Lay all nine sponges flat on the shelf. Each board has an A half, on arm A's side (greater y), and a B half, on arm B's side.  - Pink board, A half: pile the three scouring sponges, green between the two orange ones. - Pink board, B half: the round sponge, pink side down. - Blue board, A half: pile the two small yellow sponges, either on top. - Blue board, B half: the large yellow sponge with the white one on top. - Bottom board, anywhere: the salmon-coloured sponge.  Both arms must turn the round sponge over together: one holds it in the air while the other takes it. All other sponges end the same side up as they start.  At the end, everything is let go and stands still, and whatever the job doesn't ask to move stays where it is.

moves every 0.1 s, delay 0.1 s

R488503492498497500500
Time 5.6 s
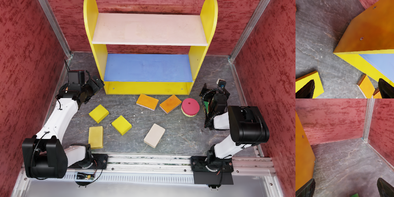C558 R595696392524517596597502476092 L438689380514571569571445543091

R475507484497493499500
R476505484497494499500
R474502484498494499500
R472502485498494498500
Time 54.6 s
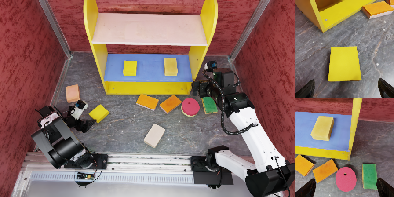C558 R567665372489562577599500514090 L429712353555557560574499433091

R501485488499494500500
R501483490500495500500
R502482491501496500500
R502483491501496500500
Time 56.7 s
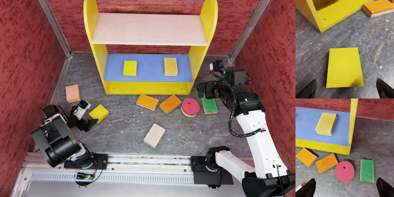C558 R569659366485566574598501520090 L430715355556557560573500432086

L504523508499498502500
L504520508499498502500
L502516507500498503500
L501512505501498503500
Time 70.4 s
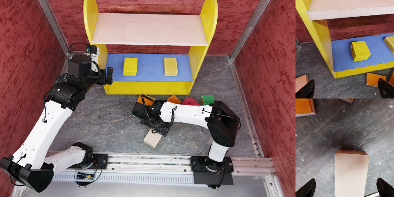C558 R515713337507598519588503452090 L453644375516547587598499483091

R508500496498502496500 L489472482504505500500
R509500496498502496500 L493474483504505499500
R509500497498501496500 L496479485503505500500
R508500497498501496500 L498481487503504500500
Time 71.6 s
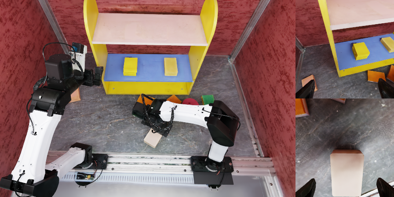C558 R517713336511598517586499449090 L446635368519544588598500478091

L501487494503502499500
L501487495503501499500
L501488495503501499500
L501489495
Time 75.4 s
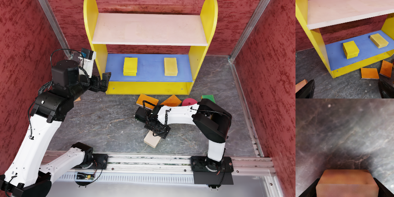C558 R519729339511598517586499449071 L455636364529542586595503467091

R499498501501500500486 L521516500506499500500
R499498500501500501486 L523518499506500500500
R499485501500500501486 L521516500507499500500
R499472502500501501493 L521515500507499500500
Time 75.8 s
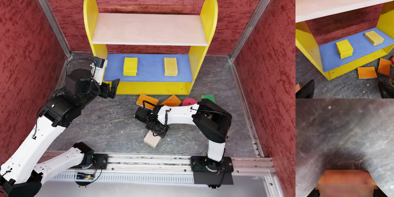C558 R519729339511598518586499449057 L464643362533540586592507462091

R501459508501501502493 L520513500507498499500
R501449514502500504493 L517511501507497498500
R504451516502500504490 L513509501506497498500
R509455520501499503490 L512509501506497498500
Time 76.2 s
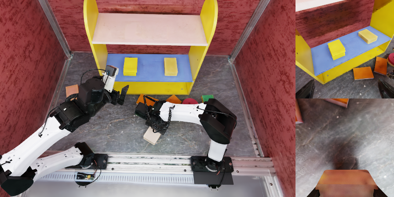C558 R518719342509598519585502448058 L473649360536536586590511458091

R511459522501499503490 L512510499505497498500
R511460524501498504490 L514512498505498499500
R510459526502498506490 L514514498504498499500
R509458527503497507490 L515514499504498499500
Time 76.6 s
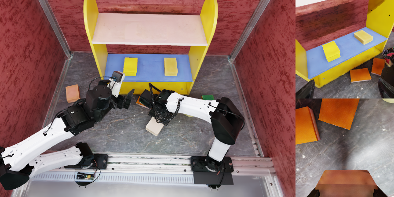C558 R522709350507598521584506446057 L479652358538532586589513456091

R508460527503497508490 L514515499504498499500
R507460527503496508490 L515515498504498499500
R507460528503496509490 L515515497504498500500
R506461527503495510490 L515514497504498500500
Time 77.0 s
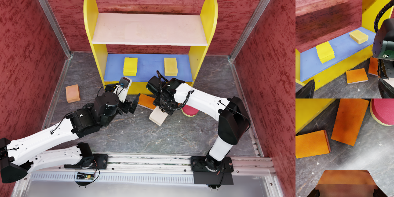C558 R525700358503597524584511446057 L484656356540530586587515454091

R506460528503495510490 L514515497504498500500
R505459528504495511490 L514516497504498500500
R504460528505495511490 L513515496504498500500
R501471517503495509490 L517517494504498500500
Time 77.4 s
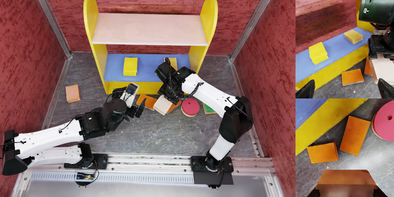C558 R530690370496596528583518447057 L491660354543528586586518452091

R497481507502495507490 L519519493505499500500
R493487500501495505490 L522522492505499501500
R493488500501496505490 L521523492505499501500
R493487501501497505490 L521520492506499501500
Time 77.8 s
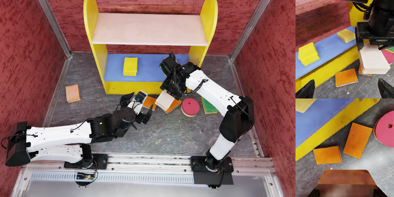C558 R532687372494596528583521448057 L500667350545526585584521449091

R493487501502498505490 L521520493506498500500
R494488502502499505490 L519518494506498500500
R497492501502499503490 L516516496505498500500
R498494501502499503490 L511513497505498499500
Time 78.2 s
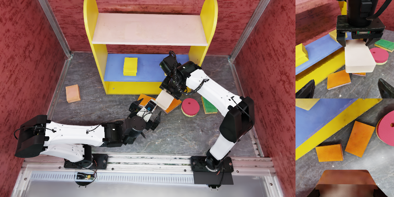C558 R530686372491596528584523450057 L508673347547524585582524448091

R499495502 L504508499504497499500
R499497502 L502509500503497500500
R499499503 L501509501502497501500
R499501502 L502511501502498502500
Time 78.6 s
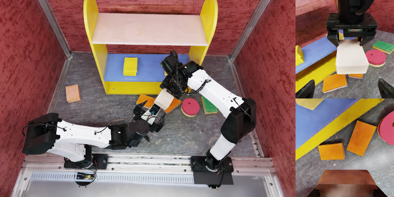C558 R530684372488595529583525451057 L513675346548520586582525449091

R500501502 L503512500502498502500
L503511500502498502500
L502511500502498502500
L502510500502498502500
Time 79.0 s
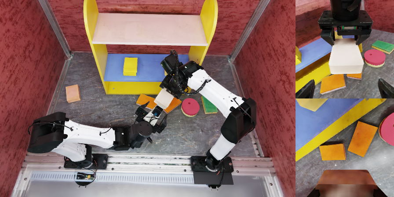C558 R530683373488595530583526451057 L515677345548519586582526449091

L500508500
L498506500
R500502499 L496505501
L496505501
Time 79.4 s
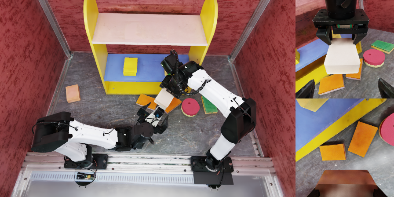C558 R530683373488595530583526451057 L517678345548518586582527449091

L496505501
L496506501
L496506500
L497506500
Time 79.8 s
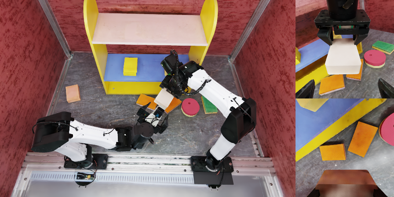C558 R530683373488595530583526451057 L516678345547518587582527450091

L497505500
L498504500
L499502500
hold
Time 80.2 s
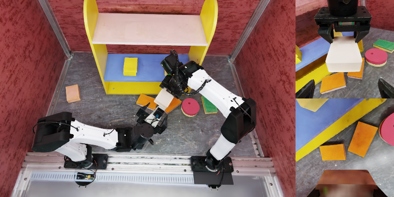C558 R530683373488595530583526451057 L516679345546518587582528451091

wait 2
L505499510499500501500
L509499520497500502500
L511497518
L514493519
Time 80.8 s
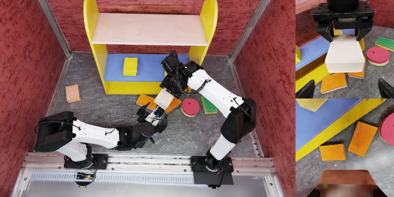C558 R530684373488595530583526451057 L516681348544520587582529452091

L516493515499503499500
L515495516
L514494515
L514489512500502497500
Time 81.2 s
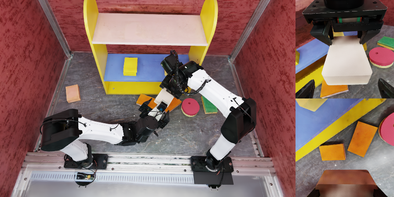C558 R530684373488595530583526451057 L518682353543523587582531451091

L513487509500502496500
L513486509500502495500
L512488510500502496500
L512488511500502496500
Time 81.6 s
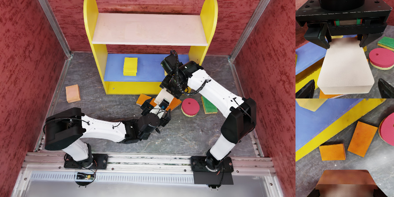C558 R530684373488595530583526451057 L520682355544523587581531451091

L512488510501502496500
L510488507501502496500
L509487505501502496500
L508486504501502496500
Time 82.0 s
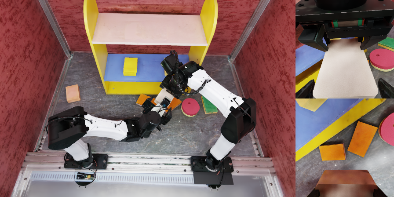C558 R530684373488595530583526451057 L521683358544524587581531450091

L508486504501501495500
L507486504501501495500
L507486504501501495500
L506488503500501496500
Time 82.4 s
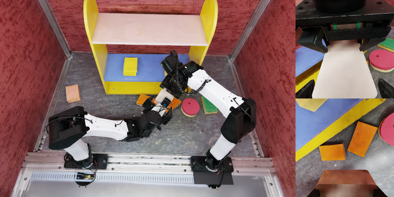C558 R530684373488595530583526451057 L522682358544523587581530450091

L504493502
L502498500
hold
hold
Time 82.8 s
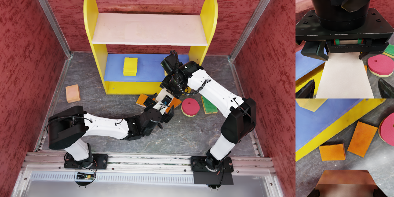C558 R530684373488595530583526451057 L523679359546521586582528450091

L499502500
L499502500
L499502500
L499502500
L499502500
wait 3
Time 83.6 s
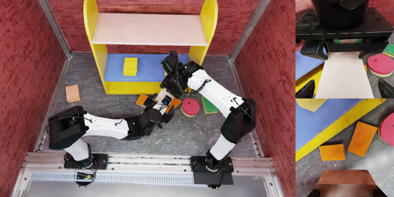C558 R530684373488595530583526451057 L523680359546522586582528449091

L499500500500500500493
L499500501500500500493
L499500500500500500486
L500500500500500500486
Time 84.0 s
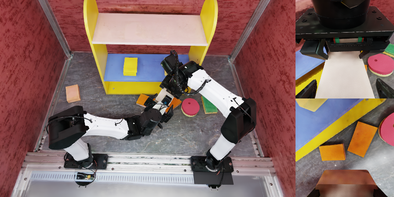C558 R530684373488595530583526451057 L523680359546522586582528449085

L500500499500500500486
L500500499500500500486
L500500499500500500486
L500500499500500500486
